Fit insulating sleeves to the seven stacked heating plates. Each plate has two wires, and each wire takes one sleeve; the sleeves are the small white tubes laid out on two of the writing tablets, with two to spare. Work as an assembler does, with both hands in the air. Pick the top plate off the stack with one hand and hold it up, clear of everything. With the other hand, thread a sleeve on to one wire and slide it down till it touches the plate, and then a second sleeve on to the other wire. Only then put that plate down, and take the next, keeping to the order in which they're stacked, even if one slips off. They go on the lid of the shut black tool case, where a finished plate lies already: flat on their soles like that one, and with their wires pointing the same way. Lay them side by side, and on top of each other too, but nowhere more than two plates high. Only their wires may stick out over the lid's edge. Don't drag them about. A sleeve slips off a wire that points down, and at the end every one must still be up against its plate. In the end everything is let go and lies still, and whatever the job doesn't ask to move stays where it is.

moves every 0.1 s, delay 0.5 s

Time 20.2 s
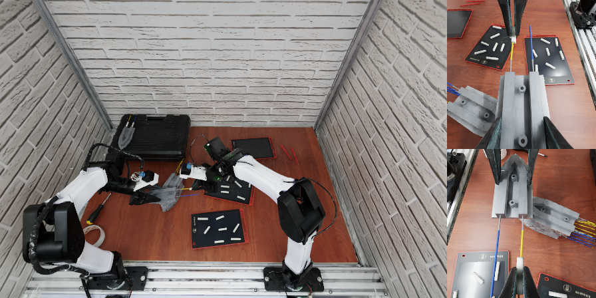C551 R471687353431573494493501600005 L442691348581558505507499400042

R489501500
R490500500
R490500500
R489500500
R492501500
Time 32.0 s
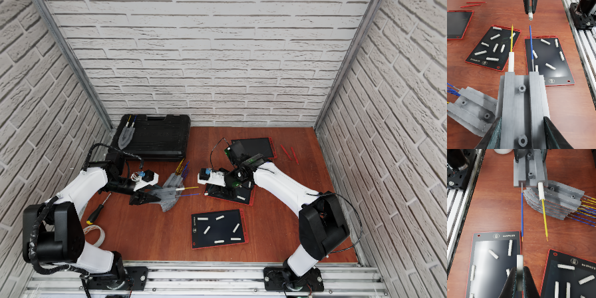C551 R489685346431572495494501600005 L442691349582558506507499400042

R494502501
R496502501
R499502501
R499501501
hold
hold
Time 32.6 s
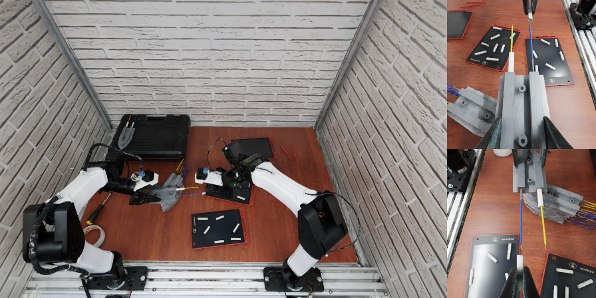C551 R486685346430571495493501600005 L442691349582558506507499400042

R497501500
R494501500
R493500500
R495500501
R498500501
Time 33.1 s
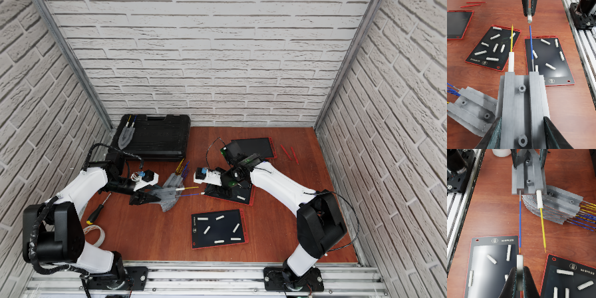C551 R485685347430572495494501600005 L442691349582558506507499400042

hold
hold
hold
R487501499
R473502498
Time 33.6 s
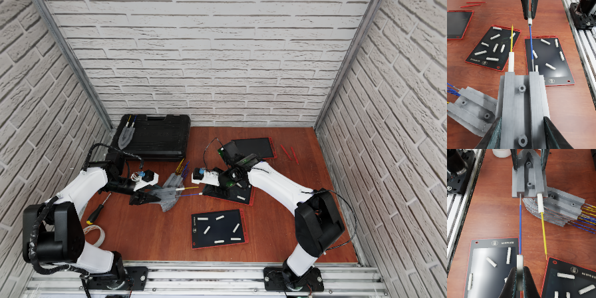C551 R483685347430572495494501600005 L442691349582558506507499400042

R462503497
R463503499
R469502501
R479500502
R482499502
R485499502
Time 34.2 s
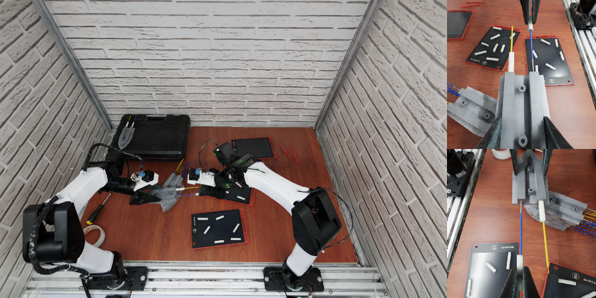C551 R477686345431572493492501600005 L442691349582558506507499400042

R485500501
R487501501
R489500501
R490500502
R490500501
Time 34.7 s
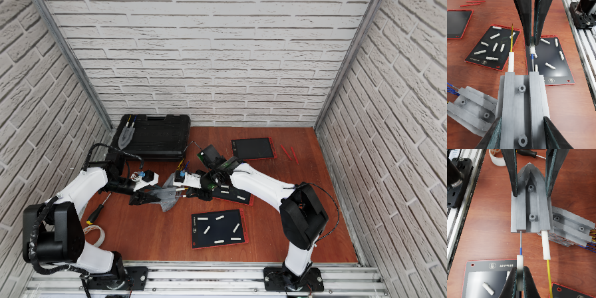C551 R467687345431572494493501600005 L442691348581558505507499400042

R490500501
R492500501
R495500502
R497499502
R498499502
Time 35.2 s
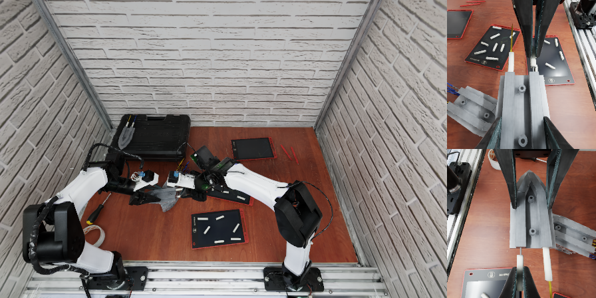C551 R463687345431572494493501600005 L442691348581558505507499400042

R498499502
R498499502
R498499501
R498499501
R498499501
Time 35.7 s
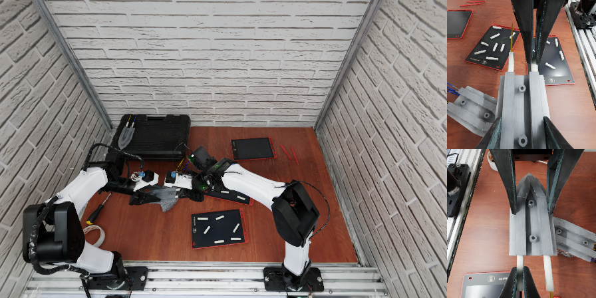C551 R461688345431572495494501600005 L442691349581558506507500400042

R498499501
R498499501
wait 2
R499499500501500500514
R499499500501500500513
R499499500500500500510
R502501500
R504503500
R505504499
R512492499
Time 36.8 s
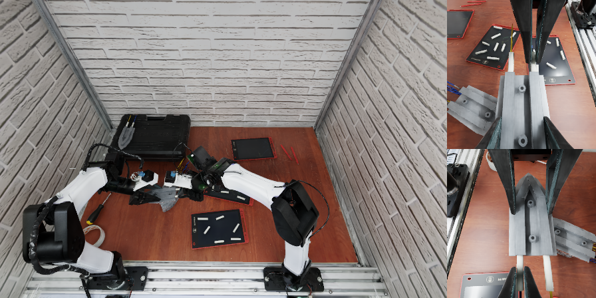C551 R460687345430571495493500600017 L442691349581558506508500400042

R520481500
R532477500
R543475502501501501500
R548475499501500503500
R550483495500499503500
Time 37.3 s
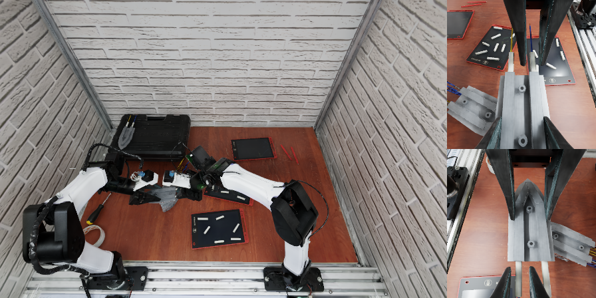C551 R460687345430571495493500600017 L442691349581558506508500400042

R549492493499499503500
R547498493498499502500
R544507498499499503500 L496496509499495500490
R539512502499498504500 L492492518499490500490
R535517504500498504500 L489488525500487500490
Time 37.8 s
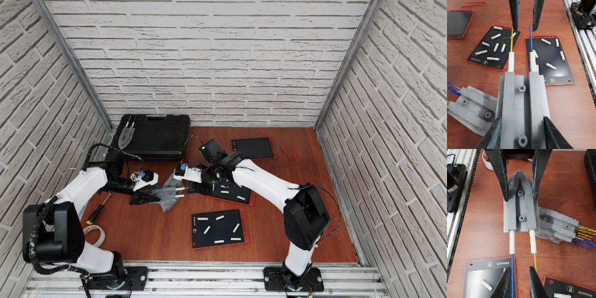C551 R473680349430572499499499600017 L442691349581558506508500400042

R526521508501498504500 L486484534502484501490
R518524512502498505500 L483481541503482502490
R513528514502498506500 L482480543504481502490
R509527512501498505500 L478482547503479503490
R507522508500498504500 L475485551503477504490
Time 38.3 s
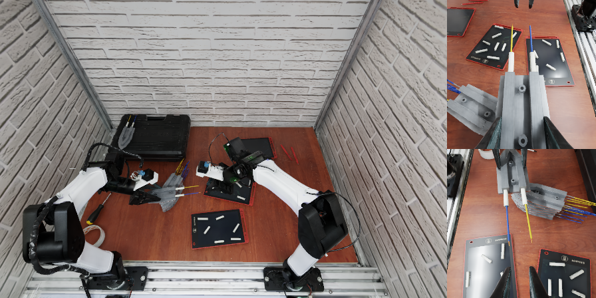C551 R491685352431572501504503600017 L441691350581558508513495401042

R503511503501497504500 L477488546504480505490
R503509502501497505500 L475491549503478506490
R504512502500498504500 L473494552503477506490
R505513500499498503500 L474495549503479506490
R505514500499498503504 L472496554504477506490
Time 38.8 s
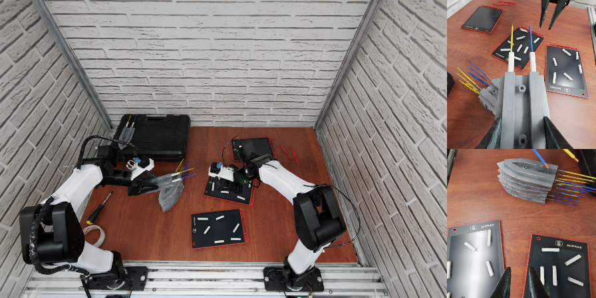C551 R497695359429570503506502600017 L436685363578557525536492407042

R506514501499498503500 L470496557504476507490
R505513500499499503500 L472496553505478507490
R506515500498499503500 L470494556506476507490
R505515499499499503500 L468493558506475507490
R505513499499499503500 L470492554507477507490
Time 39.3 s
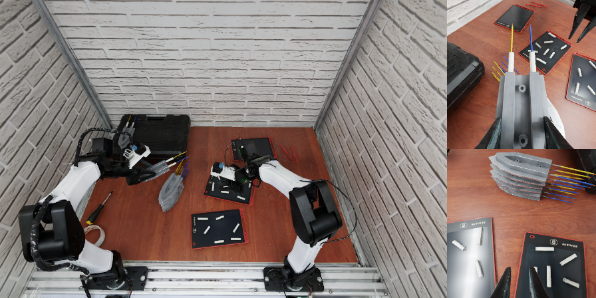C551 R498698362428569505506500600018 L432684373571559537553490416042

R505514499499499503500 L469491558507476507490
R505515500499498503500 L468490559508475507490
R505514499498498503500 L470488556508477507490
R505515499498499503500 L469487558508476508490
R505515499498499503500 L468486559508474508490
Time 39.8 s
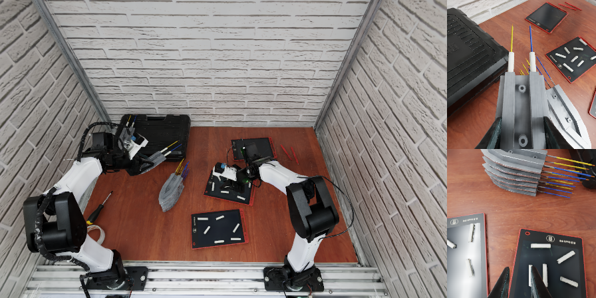C551 R500703365427569506508500600020 L425686387558564551573488432042

R504512498499499503500 L470485554509477507490
R505514498498499503500 L468486556509475507490
R505515498499499503500 L466486558509474508490
R505514497498498503500 L469484555509476508490
R504515495498498503500 L467485556510475508490
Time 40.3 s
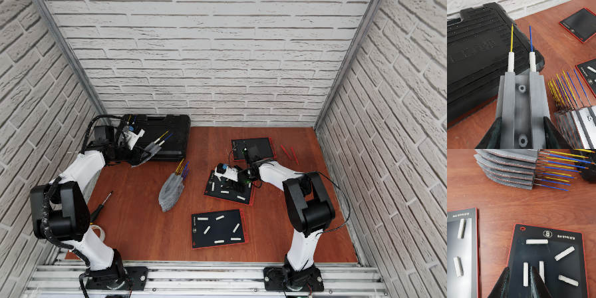C551 R501708367427568507509500600020 L419688399544567559585489449042

R503514494499498503500 L465486556509473508490
R502512493499498503500 L467486552510476508490
R502512493499499503500 L468490549510478507490
R502512494498499503500 L469492544510480507490
R503512494498499503500 L470491543510482507490
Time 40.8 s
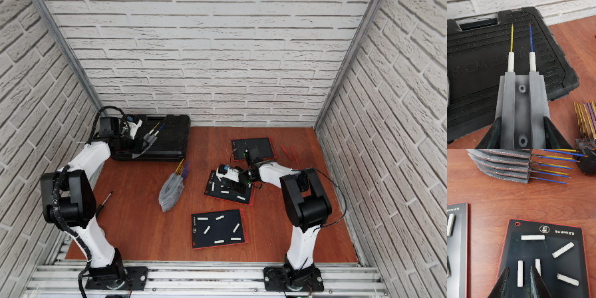C551 R502712369427568507510500600020 L413689412528570565595491469042

R503511494498499503500 L472489541511483507490
R503508493498499502500 L476485534511487507490
R503507493498499502500 L479484531511489507490
R502507493497499502500 L480484530512491507490
R503509492497499502500 L480486529511492506490
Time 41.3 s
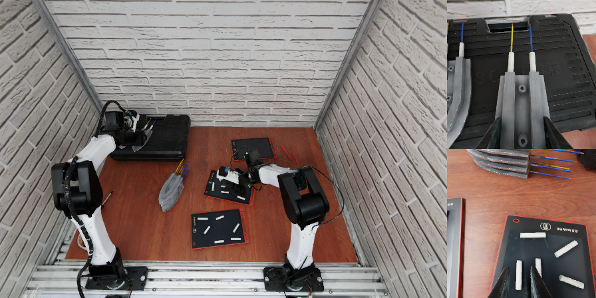C551 R502717369426567508510499600020 L406694425512573568599494489042

R503509492497499502500 L480488528511493506490
R503509492497499502500 L480487528511493506490
R503508492497499502500 L480486528512494506490
R504509492497499502500 L481485529512494506490
R504507491497499502500 L481482527512494507490
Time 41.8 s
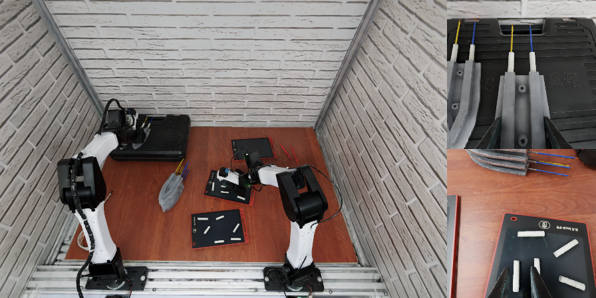C551 R502718370426567508510498599020 L404696428509573568600494493042

R504506491497499502500 L481480525512494506490
R503505491497499502500 L482479523512494506490
R503504491497499502500 L482479523512494506490
R503504491497499502500 L482479523512494506490
R502504492497499502500 L482479523512494506490
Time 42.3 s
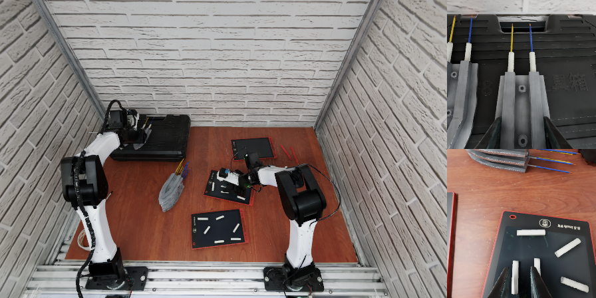C551 R502720370426567509510498599020 L404699430509573567600494493042

R501502495 L482481521511494506490
R500500497 L486485515509495505490
L491490510507496504490
L496494506504498502490
L499498503
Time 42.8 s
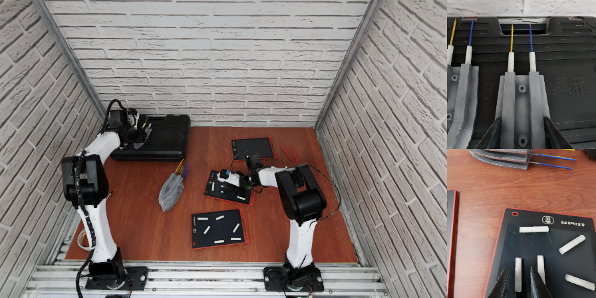C551 R503721369425566507510501599020 L403697432508572569600495494042

hold
L502502500
L502502499
L502502499
L502501499
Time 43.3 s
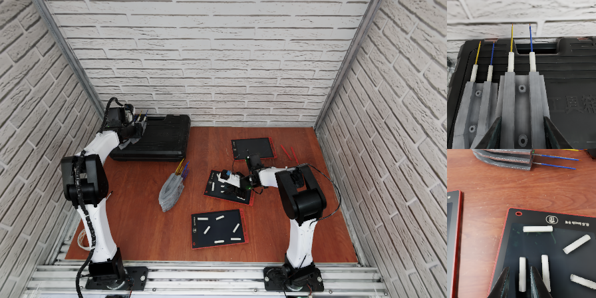C551 R503721368425565506509501600020 L399693436501566575600501499042

L502501499
L502501499
L502501499
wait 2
L501507501
L501513504
L501520506500499500490
L501522507
L501517506
L500514503
L500513502
L501513501
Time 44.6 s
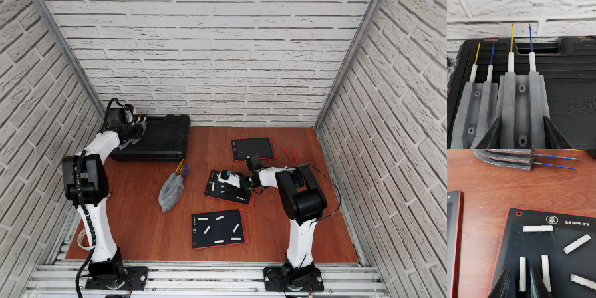C551 R503721368425565506509501600020 L399697437501567574600500499042

L501514500
L501512499
L501512499
L501512500
L501512499
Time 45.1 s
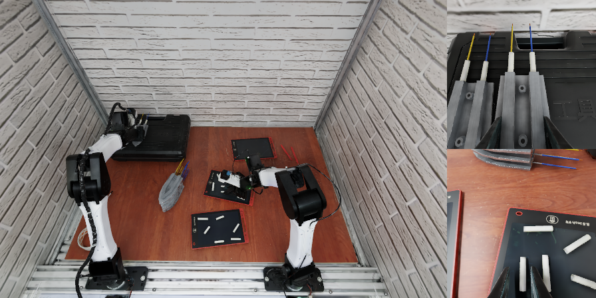C551 R503721368425565506509501600020 L398702438501566575600500499042

L501511499
L501509498
L501506499
L501505499
L501506498
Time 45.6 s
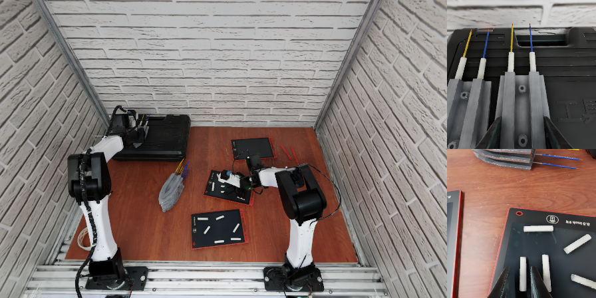C551 R503721368425565506509501600020 L398705439501566575600500499042

L501506498
L501505498
L501504498
L501504498
L501503498
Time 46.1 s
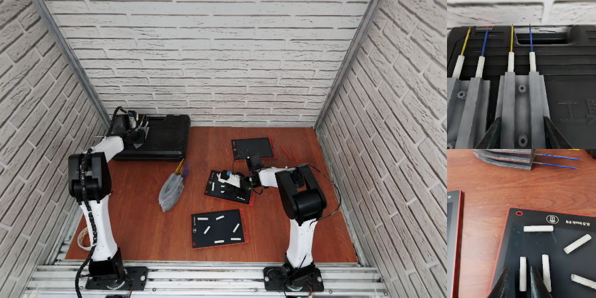C551 R503721368425565506509501600020 L398705439500566576600500499042

L501503498
L501503498
L501503498
L501503498
L501503498
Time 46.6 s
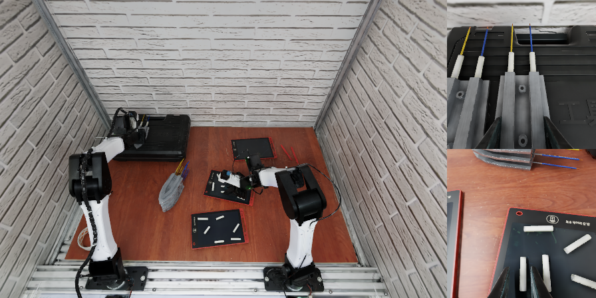C551 R503721368425565506509501600020 L399706439500565576600501500042

L501503498
L501503498
L501501498498500500514
L501500498
L501500498498500500516
L499499498
L498499498
L497499498
L497499498
L497499498
L498493498
L498486498
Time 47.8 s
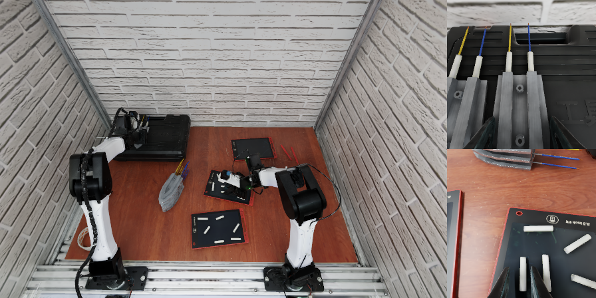C551 R503721368425565506509501600020 L399706439500565576600501500057

L498470498
L499454498
L506448488503502500500
L513447477505504500500
L519451469505505500500
L524465465505507500500
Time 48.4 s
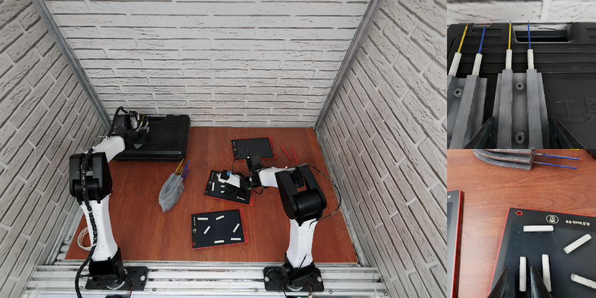C551 R503721368425565506509501600020 L399706438500568573600501500057

L527479465504507500500
L527488463503508500500
L519486479505506500500
L518481481508506500500
L519478479509506500500
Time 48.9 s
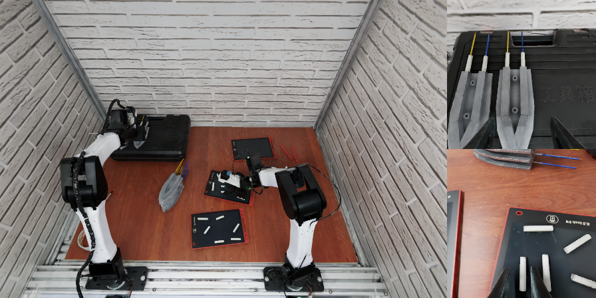C551 R503721368425565506509501600020 L404692427502569573600500497057

L524481470508508500500
L519479482508507500500
L519480483509506500500
L519485480509506500500
L524491469507507500500
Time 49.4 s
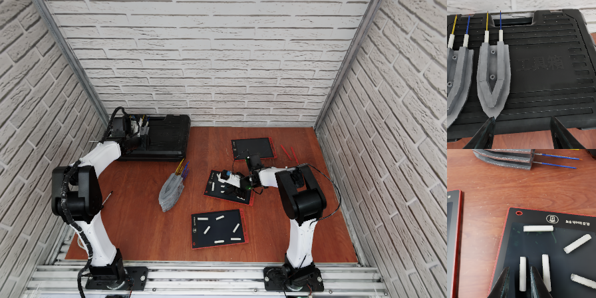C551 R503721368425565506509501600020 L412694413507571570600500491057

L518486480507506500500
L517485483509505499500
L518488480509505499500
L522496470507506499500
L518491481507505499500
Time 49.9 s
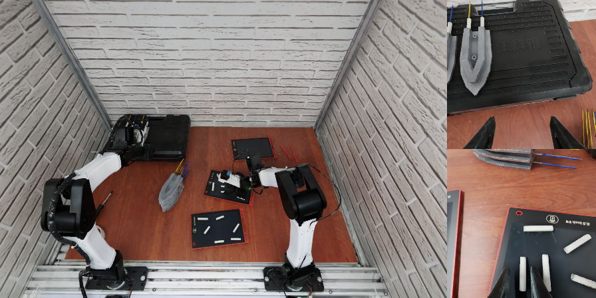C551 R503721368425565506509501600020 L420695400512571569599499483057

L516489483508504499500
L517492481508504499500
L521498471506505499500
L515494481506503499500
L514493483507502499500
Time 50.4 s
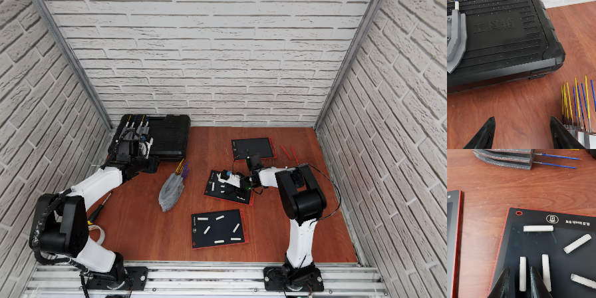C551 R503721368425566506509501600020 L428696389517570569597500476057

L516494481507502499500
L519499474506503499500
L515496481506502498500
L510494487507501498500
L508493491507500498500
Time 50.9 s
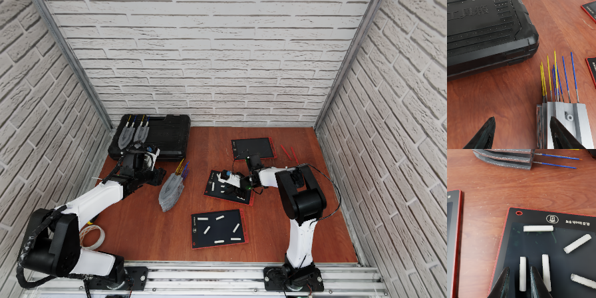C551 R503721368425566506509501600020 L434698380521570568595500470057

L509494490506501498500
L508493492506500498500
L506493495506500498500
L505493496506500498500
L505493498505500498500
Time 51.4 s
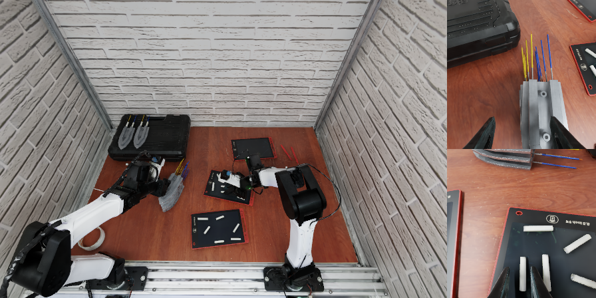C551 R503721368425566506509501600020 L440701369525570567594500465057

L505493498505499498500
L505493498505499498500
L504494497505499498500
L502493500505499498500
L501492502505499498500
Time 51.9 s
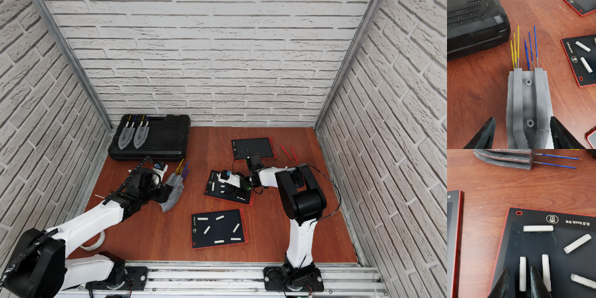C551 R503721368425566506509501600020 L443702364527569567593500462057

L500491504505499498500
L500491504505499498500
L500492504505499498500
L500492504505499498500
L500493504505499498500
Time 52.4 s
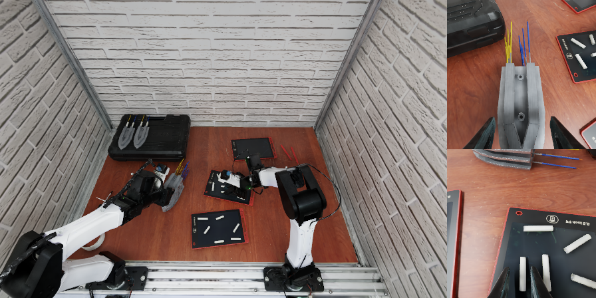C551 R503721368425566506509501600020 L445702362527569567593501462057

L501494503503500499500
L501497502
L500498501
hold
hold
hold
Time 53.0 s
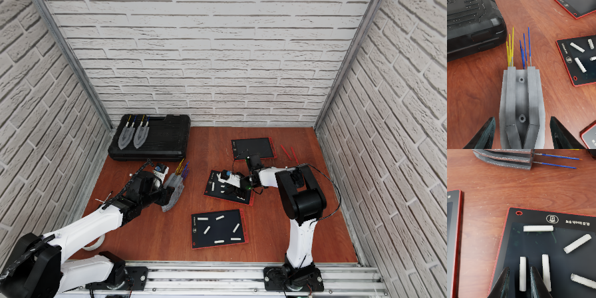C551 R503721368425566506509501600020 L445701363528566570593501463057

R500502501 L502502505
R501505502500501500500 L504505509
R501505502 L504505509
R502506502 L504507509
R502507502 L504505509
R502508502 L504506508
R501509502 L503507507
R501510501 L502508505
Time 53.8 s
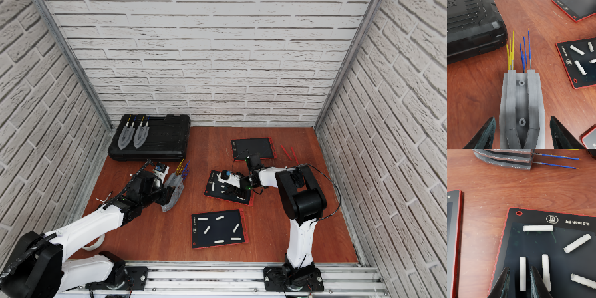C551 R503721368425565506509501600020 L445703364527567569593501463057

R501512500 L502511503
R501514500 L501513501
R501513499 L500513499
R500513500 L500510498
R501513499 L500507499
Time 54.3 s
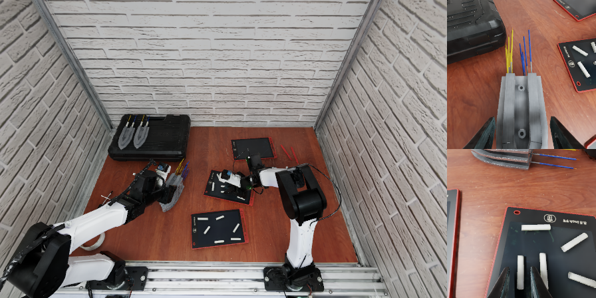C551 R503721369424565508510500600020 L446704366528565570593500463057

R501513499 L500507499
R501513499 L500508498
R501513499 L500508498
R501512499 L500508498
R501507499 L500505498
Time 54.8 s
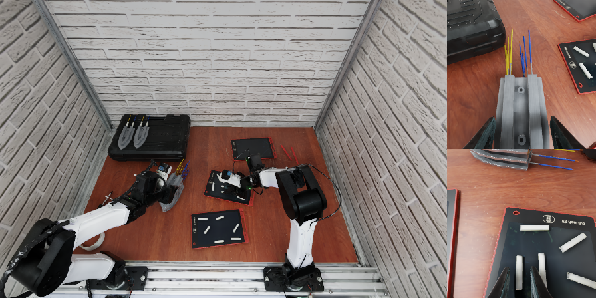C551 R503721369424565508510499599020 L446705367528564571593500463057

R500502500 L500502499
hold
R500502500500501500493 L500500500500500500488
R500503500500501500493 L500500500500500500488
R500503499500501500482 L500500500500500500460
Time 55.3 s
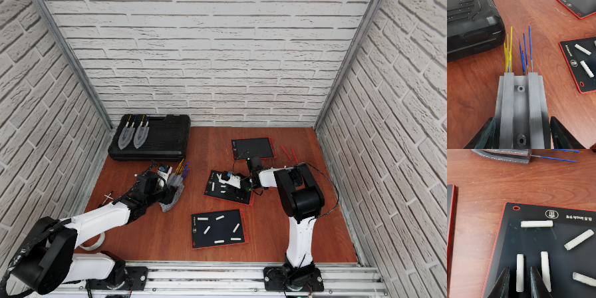C551 R504724369425565507510501599020 L446707367528566570593501463057

R500503499499501499486 L500500500500500500460
R501503499 L500500500500500500460
R501503498 L500500500500500500460
R501503498 L500500500500500500460
R501496498 L500490500
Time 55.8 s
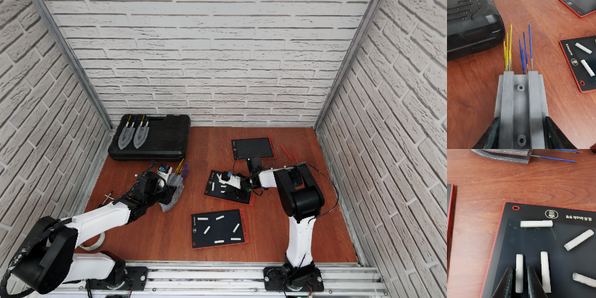C551 R503724369424564508510500600005 L446707367528566570593501463042

R501488498 L500479500
R501480497498499498496 L500474498501507499490
R500471498 L501470498502514498490
R498461497501496498496 L502467498504521497490
R495452499503495499496 L505466497505526496490
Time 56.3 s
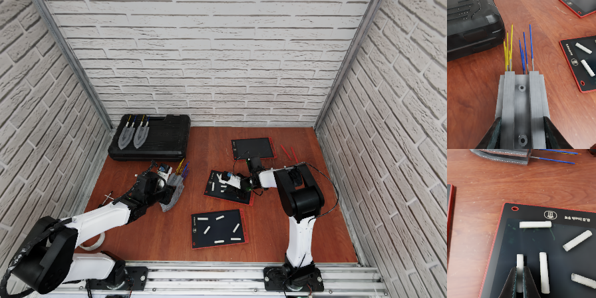C551 R503724369424564508510500599005 L446707367528566570593501463042

R493446495504494500496 L509466493505530495490
R492446489504493500496 L511467489506533495490
R489448481503492499496 L511469486506534494490
R487448478502491499496 L511470483506534494490
R487449478502492499496 L511472481506534494490
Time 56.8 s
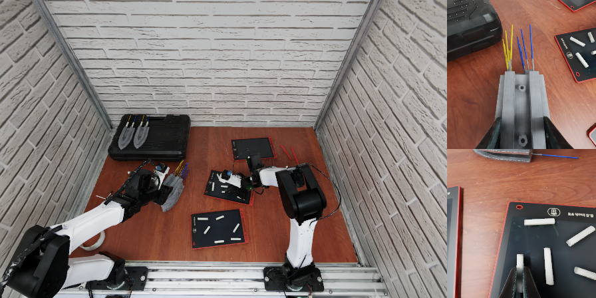C551 R504717368427568505510504599005 L443703364538568563586499449042

R487451478502492499496 L511474480506535494490
R487454477502493499496 L510478478505535494490
R485455477503493499496 L508482476504535493490
R484458479503493499496 L507482474503534493490
R484461482503494500496 L507482474503532492490
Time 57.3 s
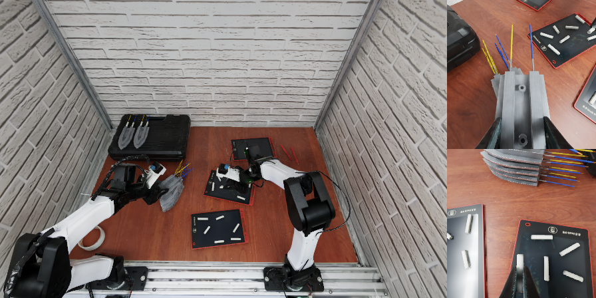C551 R501702363428570500504504600005 L442698360559566547564498423042

R488468487502496501496 L508481477502526492490
R488474490502497501496 L508482476502525491490
R487476492502498501496 L507482477501523491490
R485476494503498502496 L506482479500521491490
R486478496503498502496 L506482483500515492490
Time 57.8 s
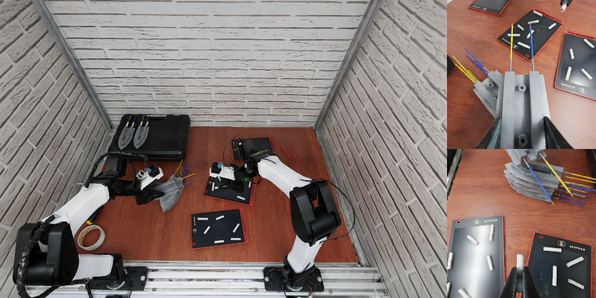C551 R496693357431572496497503600005 L441696356572564527536499407042

R487480497503499503496 L507481486499509492490
R488481498503499503496 L507482489498504492490
R487482499503499503496 L507482492498502491490
R485482500504499503496 L507482495497501491490
R487483501504499503496 L507482495497500492490
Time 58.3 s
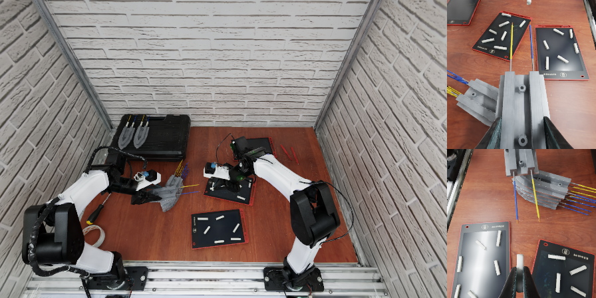C551 R492690354432573493494504600005 L441695351577563508510501400042

R489484502504499503496 L506485496497500493490
R492485503503499503496 L505489496497500494490
R492485503504499504496 L503493496498500496490
R492486502503498504496 L502496498
R493487501503498503496
